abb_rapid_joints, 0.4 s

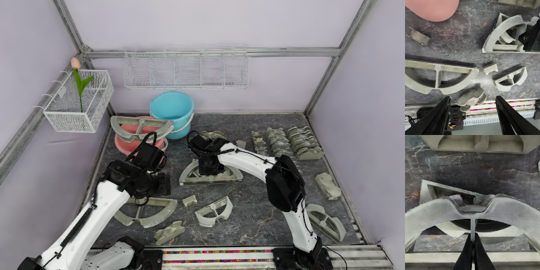R joints 48 125 104 -58 11 44, 335 19 61, 26 0 -97, 4 -100 1, 5. L joints -26 61 65 -74 -1 -31, 192 209 190, 29 -14 -95, 6 -99 16, 72. Camera -122 62 864, 64 -1 -77, -1 -100 0
T_ROB_R: MoveAbsJ [47.9,125.2,103.6,-57.9,10.9,43.9], vmax, fine, tool0;
T_ROB_R: g_MoveTo 4.6;
T_ROB_L: MoveAbsJ [-26.5,61.1,64.5,-74.2,-0.8,-30.6], vmax, fine, tool0;
T_ROB_L: g_MoveTo 71.8;

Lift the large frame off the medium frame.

T_ROB_R: MoveAbsJ [47.9,118.8,108.9,-63.1,12.3,44.3], vmax, fine, tool0;
T_ROB_R: g_MoveTo 0.0;
T_ROB_L: MoveAbsJ [-31.5,73.1,71.7,-70.0,-4.3,-31.3], vmax, fine, tool0;
T_ROB_L: g_MoveTo 48.3;
